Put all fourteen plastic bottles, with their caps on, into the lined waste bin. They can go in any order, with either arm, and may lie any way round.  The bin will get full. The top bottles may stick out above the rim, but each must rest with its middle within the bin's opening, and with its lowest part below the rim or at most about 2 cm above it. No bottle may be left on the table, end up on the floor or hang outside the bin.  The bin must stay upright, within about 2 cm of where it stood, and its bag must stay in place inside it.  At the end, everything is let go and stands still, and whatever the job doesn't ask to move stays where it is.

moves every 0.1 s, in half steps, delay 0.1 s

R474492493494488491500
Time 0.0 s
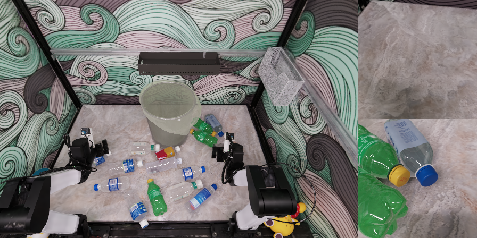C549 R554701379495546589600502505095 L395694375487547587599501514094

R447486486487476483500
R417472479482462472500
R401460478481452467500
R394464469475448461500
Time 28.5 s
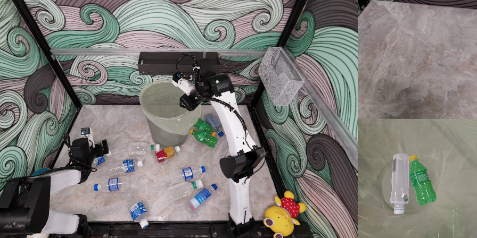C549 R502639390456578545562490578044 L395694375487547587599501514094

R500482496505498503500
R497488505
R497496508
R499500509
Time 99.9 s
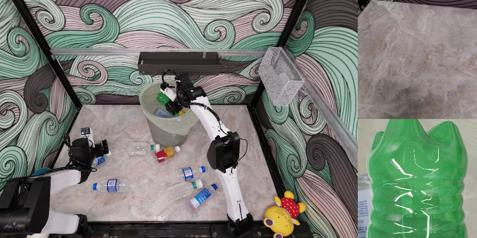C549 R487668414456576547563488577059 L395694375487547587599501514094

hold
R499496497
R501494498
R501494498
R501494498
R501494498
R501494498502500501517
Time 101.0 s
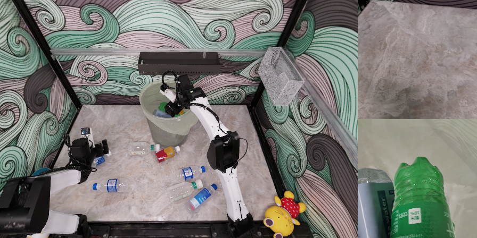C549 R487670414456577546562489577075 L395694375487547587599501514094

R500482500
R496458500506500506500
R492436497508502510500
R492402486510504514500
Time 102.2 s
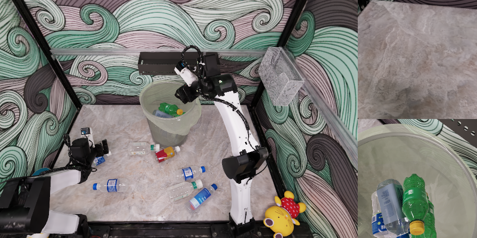C549 R502628397447563556568492573075 L395694375487547587599501514094

R517544466475494494500
R499548483480494495500
R496542495484496495500
R494538499488496497500
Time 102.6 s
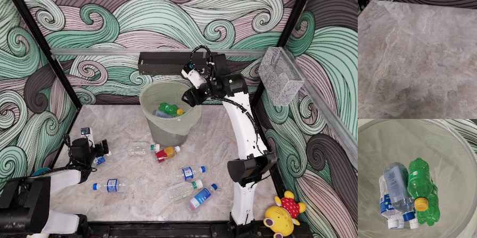C549 R507628391446567552567497574075 L395694375487547587599501514094

R494536501488496497500
R496534502489498498500
R497528505490500496500
R496524507494500499500
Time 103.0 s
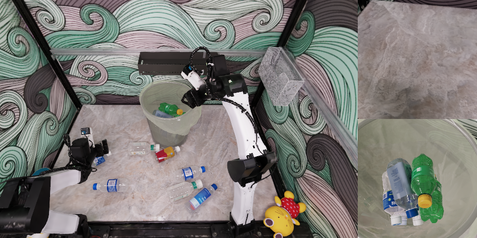C549 R507630391446568549566498575075 L395694375487547587599501514094

R499518506
R501504503
R501494503
R499490502
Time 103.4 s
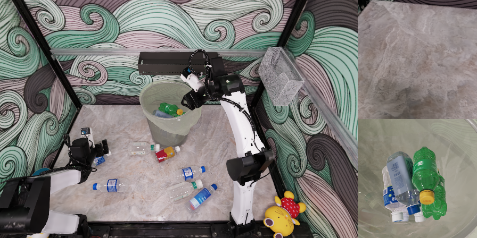C549 R506634391447571546566501575075 L395694375487547587599501514094

R501490503
R499490502
R502490501
R500492500
R501494498
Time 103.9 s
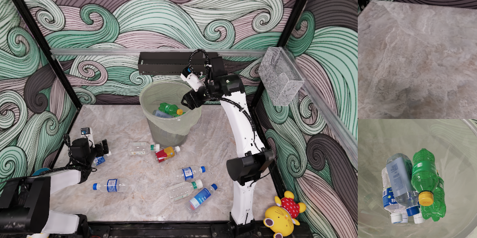C549 R506634392447570547566500575075 L395694375487547587599501514094

R499494497
R501496498
R502496497
R502496497
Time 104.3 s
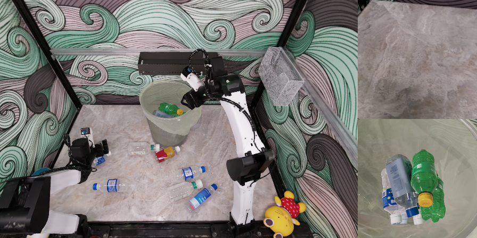C549 R506633392447570547566500575075 L395694375487547587599501514094

R521498463497488493500
R540498428496478488500
R556524391490460478500
R567548370487450468500
R553590373481438462500
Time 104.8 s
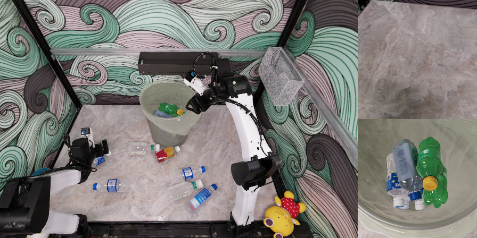C549 R512634383447574541558497581075 L395694375487547587599501514094

R537624384475430461500
R521648402472426461500
R513656414473426464500
R511652422476426466500
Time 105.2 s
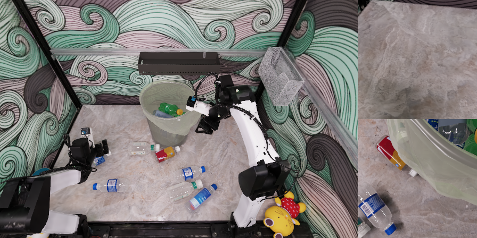C549 R519653366453587515530499595075 L395694375487547587599501514094

R512646425479426466500
R508634434485426467500
R506630440484428469500
R509620451485438472500
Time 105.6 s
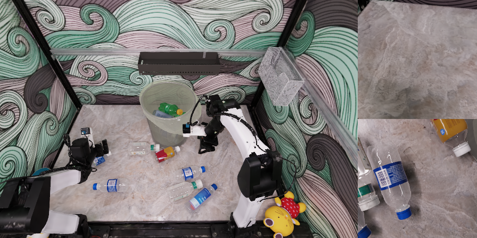C549 R520675354465593492496507600075 L395694375487547587599501514094

R511614455482446472500
R512578470485462479500
R513546480488476485500
R511520486491488492500
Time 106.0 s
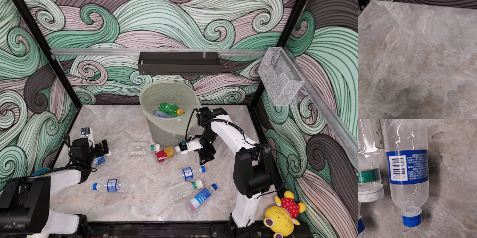C549 R521690349478596481474512596075 L395694375487547587599501514094

R511516483488492493500
R510514480486496492500
R511514479486496492500
R509512478485498493500
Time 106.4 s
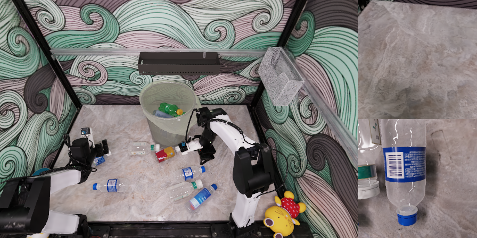C549 R521691350480596482471512595075 L395694375487547587599501514094

R507508481489498495500
R504504486492500497500
R502502489
R501500494
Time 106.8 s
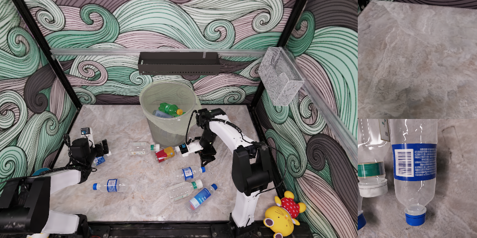C549 R522692348482596477470517594075 L395694375487547587599501514094

hold
hold
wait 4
R478544493
R459588486500498500500
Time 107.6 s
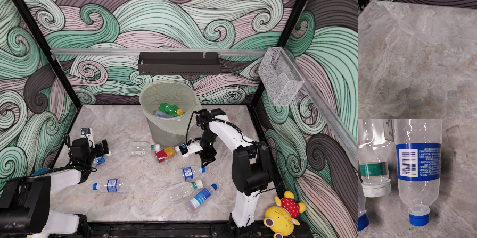C549 R522692347483595476470518594075 L395694375487547587599501514094

R446616481
R440616494508502503500
R446598507513506506500
R450580512515506507500
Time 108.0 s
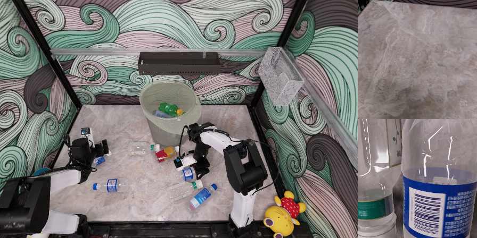C549 R517709338487595470467524591075 L395694375487547587599501514094

R461554518514506508500
R469540516511506509500
R481524516507506507460
R482510517507506507460
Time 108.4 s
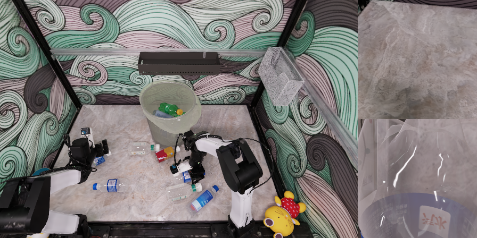C549 R513718338486595474468521592066 L395694375487547587599501514094

R484504514506504506460
R486504515506502506460
R487504513504502505460
R487504513504502505460
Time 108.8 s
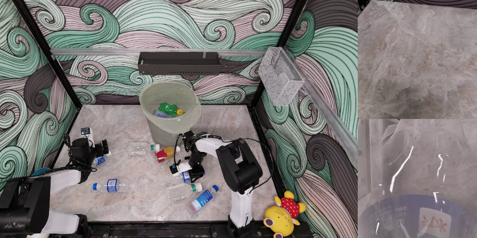C549 R513718338485596474469520593055 L395694375487547587599501514094

R487464518509508512490
R489426521512516519490
R489378526516524527490
R487336525519532533490
